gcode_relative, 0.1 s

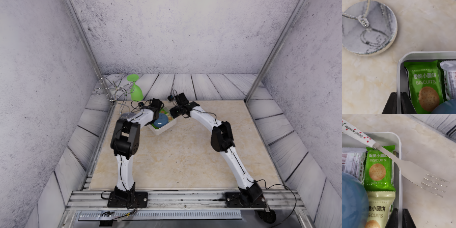R 541 74 97, 48 45 -75, 63 -77 -5, 4. L 473 257 97, 46 40 -79, 63 -78 -3, 4. Camera -145 83 882, 65 0 -76, 0 -100 0

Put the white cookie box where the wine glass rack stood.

T1 G91 G1 X0.1 Y0.3 Z-0.5 A0.0 B0.0 C0.0 S0.0
T2 G91 G1 X0.2 Y-0.3 Z0.0 A0.0 B0.0 C-0.3 S0.0
